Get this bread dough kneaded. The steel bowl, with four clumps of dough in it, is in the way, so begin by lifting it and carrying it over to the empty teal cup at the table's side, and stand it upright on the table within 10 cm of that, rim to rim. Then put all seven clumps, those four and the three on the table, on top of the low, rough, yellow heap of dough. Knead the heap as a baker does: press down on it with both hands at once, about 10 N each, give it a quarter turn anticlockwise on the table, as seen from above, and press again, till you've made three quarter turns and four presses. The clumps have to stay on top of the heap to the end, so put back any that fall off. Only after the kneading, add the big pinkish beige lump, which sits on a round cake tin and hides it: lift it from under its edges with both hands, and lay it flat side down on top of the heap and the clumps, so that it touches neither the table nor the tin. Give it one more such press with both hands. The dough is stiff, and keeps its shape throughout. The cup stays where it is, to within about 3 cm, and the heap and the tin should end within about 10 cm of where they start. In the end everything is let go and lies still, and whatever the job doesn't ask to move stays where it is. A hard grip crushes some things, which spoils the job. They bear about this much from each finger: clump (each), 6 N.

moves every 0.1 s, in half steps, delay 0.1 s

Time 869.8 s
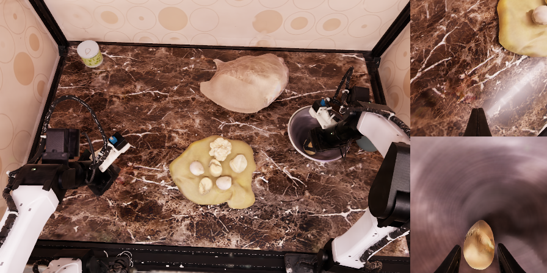C565 R582709339474596512595522523045 L441689313535586536571500430002

R496520506
R496516506
R496512504
R496506504
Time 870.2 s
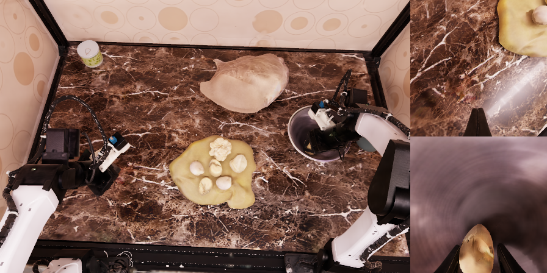C565 R582711339474596512595522523045 L441689313535586536571500430002

R496504504
R496502504
R496502502500502498494
R496502502500502498494
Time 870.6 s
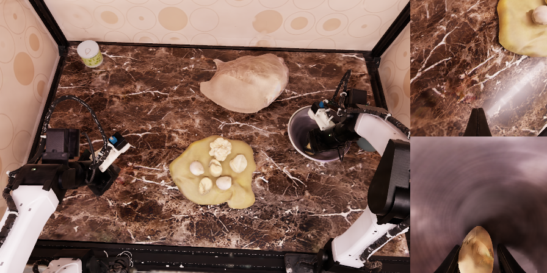C565 R582712339474596513595522523044 L441689313535586536571500430002

hold
hold
R504502500
hold
